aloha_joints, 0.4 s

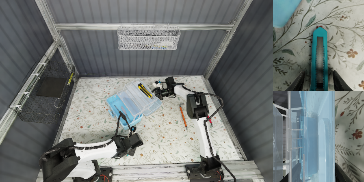R joints 10 150 118 -35 -71 15, 499 -49 50, -6 95 -30, 16 -29 -94, 53. L joints -63 74 30 -27 -16 -37, 150 112 18, 38 -14 -91, -39 -92 -2, 48. Camera -120 84 879, 63 -3 -77, -4 -100 1
[-1.104, 1.300, 0.525, -0.471, -0.285, -0.653, 0.53, 0.179, 2.613, 2.052, -0.615, -1.240, 0.258, 0.58]

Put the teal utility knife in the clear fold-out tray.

[-1.097, 1.300, 0.516, -0.452, -0.270, -0.636, 0.54, 0.183, 2.612, 2.052, -0.615, -1.239, 0.257, 0.54]
